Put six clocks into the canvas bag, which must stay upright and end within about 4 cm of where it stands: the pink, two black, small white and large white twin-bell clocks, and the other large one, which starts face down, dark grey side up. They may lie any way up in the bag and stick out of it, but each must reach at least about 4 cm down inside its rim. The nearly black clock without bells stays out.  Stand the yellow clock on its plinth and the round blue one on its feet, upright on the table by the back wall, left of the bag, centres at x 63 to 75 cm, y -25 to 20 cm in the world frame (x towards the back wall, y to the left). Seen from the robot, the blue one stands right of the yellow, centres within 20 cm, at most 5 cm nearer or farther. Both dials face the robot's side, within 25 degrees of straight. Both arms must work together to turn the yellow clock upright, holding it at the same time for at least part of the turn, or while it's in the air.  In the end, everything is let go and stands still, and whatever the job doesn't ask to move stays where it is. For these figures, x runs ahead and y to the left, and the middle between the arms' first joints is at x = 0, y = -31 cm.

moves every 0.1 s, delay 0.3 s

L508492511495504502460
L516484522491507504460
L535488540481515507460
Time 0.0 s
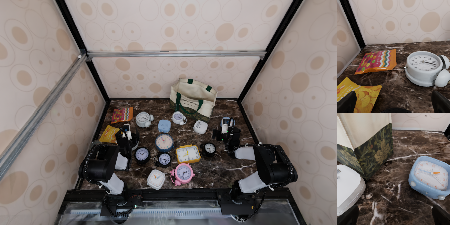C551 R591702382502546589600496500095 L436692375485517597598512513094

L551503550470522510469
L562528545456527511478
L563544535448528512493
L558549519443526509500
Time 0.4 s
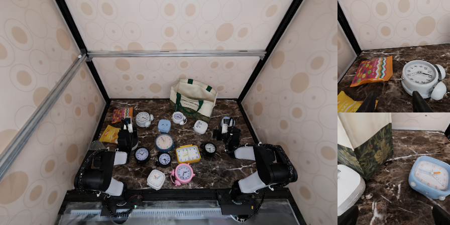C551 R591702382502546589600496500095 L441684385491521597599516505038

L554546507441523507500
L543539494440517503500
L535533484441513500500
L523531473444506498500
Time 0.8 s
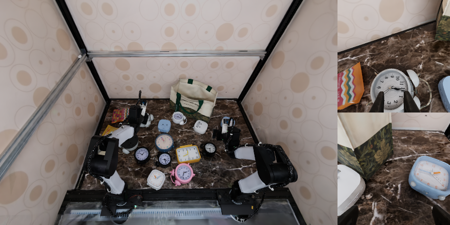C551 R591702382502546589600496500095 L461685405512557582594519473024

L516529466448501497500
L507532460455497497500
L501533460461494496500
L498527463472495497500
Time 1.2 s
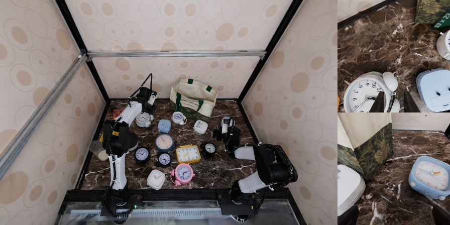C551 R591702382502546589600496500095 L473690412521586547590502457024

L499516473481497498500
L499507482489498499500
L500503490493498499500
L500503494495499499500
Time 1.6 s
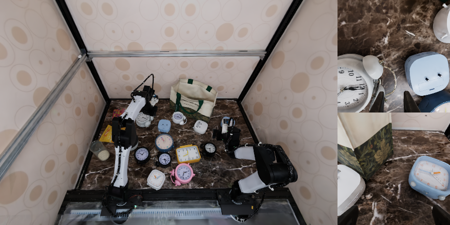C551 R591702382502546589600496500095 L474697405522596519591487461024

L500503495496499499500
L500503497497499499500
L499503497
L499502499
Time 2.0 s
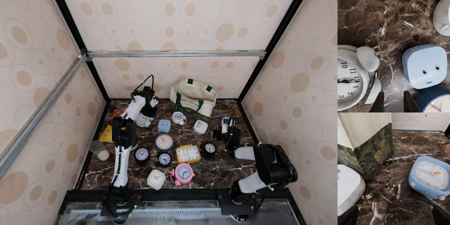C551 R591702382502546589600496500095 L474698403522596514591484462024

hold
hold
hold
hold
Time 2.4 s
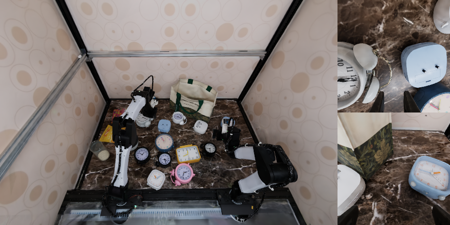C551 R591702382502546589600496500095 L474699402523597512591483464024

L502506500501501500500
L504512500501502500500
L503522499
L503529499
L504531501
L507529505503502499500
L509525508504502499500
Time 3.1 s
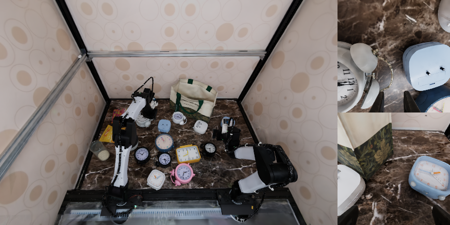C551 R591702382502546589600496500095 L474703401523597510592482464024

L509524507503502499500
L508522505
L508520503
L507514501
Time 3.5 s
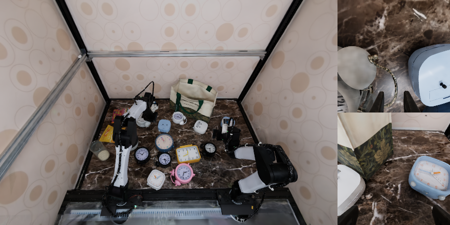C551 R591702382502546589600496500095 L475711402523597511592482464024

L506510499
L504508497
L504507496
L504508496
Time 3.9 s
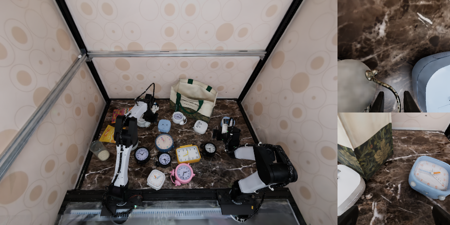C551 R591702382502546589600496500095 L475715404524596513591482463024

L504507496
L503506496
L501504498
hold
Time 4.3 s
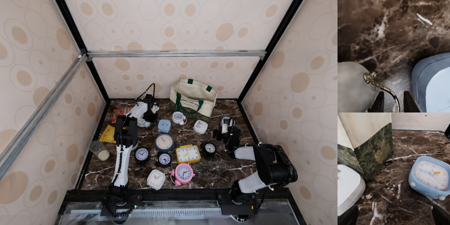C551 R591702382502546589600496500095 L476716404524596513591482463024

hold
hold
L499500500500500501476
L499500500500500501476
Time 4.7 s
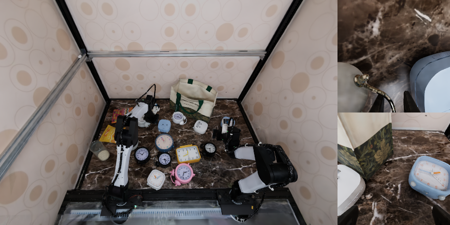C551 R591702382502546589600496500095 L477717403524596512591482462024

L499500500500500501492
L499500500500500501493
L499500500500500501493
hold
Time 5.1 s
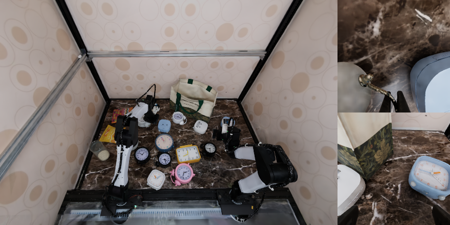C551 R591702382502546589600496500095 L477717403524596512591482462008

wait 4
R497481506501497500493 L500484498
R494461512501494500493 L499468496501500500493
R485435520502488500500 L499453513511502501493
R476418526503483500500 L499440534522504501493
R467420519499477501500 L506432549536512500493
R460432510493473501500 L514425558546520500493
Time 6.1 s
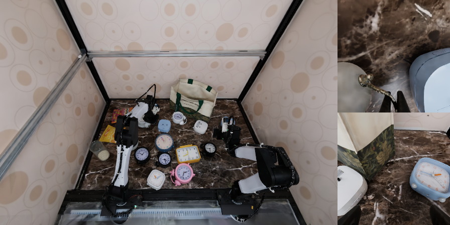C551 R590700383501548588600496501088 L476717402523597510591482463008

R453441500488469503500 L523425546550529501493
R448442494486466505500 L531426534550535502493
R441445490482464509500 L534433518548540505493
R435453487478461512500 L534437510548542506493
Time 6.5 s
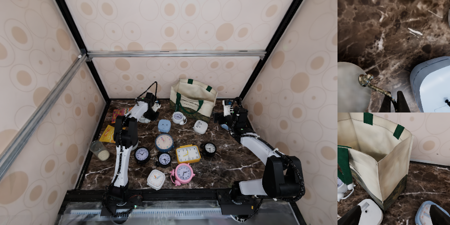C551 R581667394482540590598497521088 L477711408524594524587491451008

R425467486472460517500 L531441503547544507493
R418475484469459520500 L531441498546545507493
R419492485468464520500 L533439496546546507493
R424502485469469518500 L536437492547547507493
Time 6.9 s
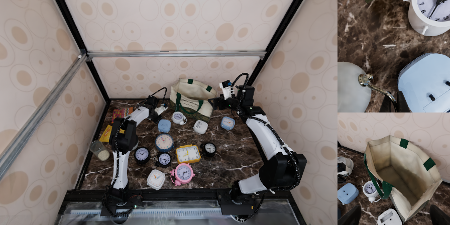C551 R566641398451544576586507551088 L485707405530587539562513423008

R437513485473478514500 L540431490546546506493
R448515487479485511500 L543427489546546505493
R468510487485491507500 L545420494544541502493
R483501490491495505500 L544417496541538500493
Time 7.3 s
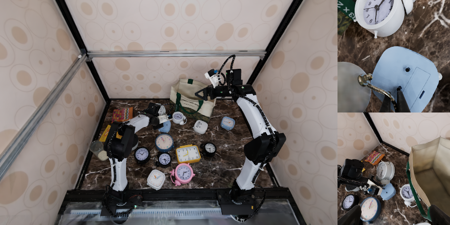C551 R543636401423547543561533572088 L491707395539582543522536410008

R493494493496497504500 L540417499537531497493
R495494494497498503500 L536419499533527496493
R496496494498498503500 L527428504527519494493
R496496495498498503500 L520436508523512492493
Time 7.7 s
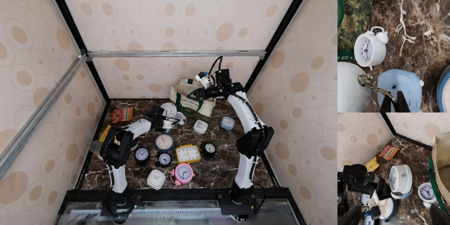C551 R533640399418548530553546571088 L502699387549575544484557419008

R496496495499498502500 L514441511519508490493
R497497497 L512442513518505490493
R498498498 L512441513517505489493
R499498499 L513442512517504489493
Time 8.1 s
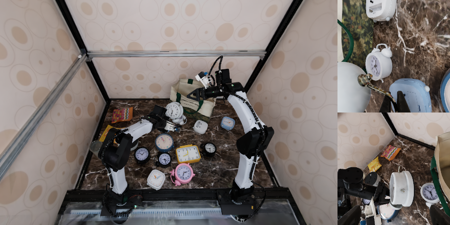C551 R533640398416547529551549571088 L507695385554573543469564430008

L512444513516504489493
L511454512514503491493
L507470510510502494493
L504489506505501497493
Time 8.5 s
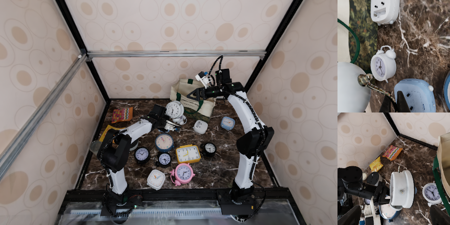C551 R532639398416546528550549571088 L508690385557569544469568433008

L501502502
L499506500
L499507500
L498507500
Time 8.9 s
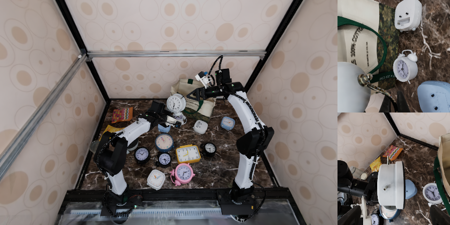C551 R532639397416546528550549571088 L511678387563559550473578443008

R485506502 L499507500
R471511503501501499500 L499507500
R461517508502502498500 L499507500
R460523514502503498500 L499507500
R471522520502505498500 L499507500
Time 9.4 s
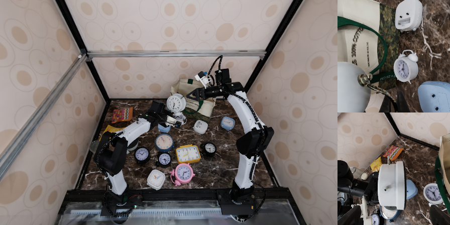C551 R530639397415546527549549572088 L511678388563559550473578443008

R481522523501506498500 L499507500
R485521520500505499500 L500504499
R485520516500504499500 L502501498
R488515512 L504498498
